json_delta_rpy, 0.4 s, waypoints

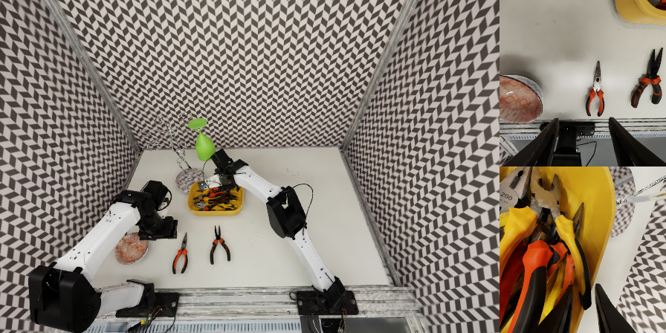R 467 85 70, 40 34 -85, 80 31 51, 31. L 194 260 119, -1 -3 -100, 3 -100 3, 66. Camera -106 -51 869, 64 0 -77, -1 -100 -1

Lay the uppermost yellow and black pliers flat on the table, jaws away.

{"right": {"position": {"x": 3.8, "y": 0.5, "z": 3.3}, "rotation": {"roll": 1.1, "pitch": -0.8, "yaw": -1.0}, "grip": 0.34}, "left": {"position": {"x": 37.2, "y": 66.1, "z": 58.5}, "rotation": {"roll": 3.4, "pitch": -32.7, "yaw": -1.8}}}
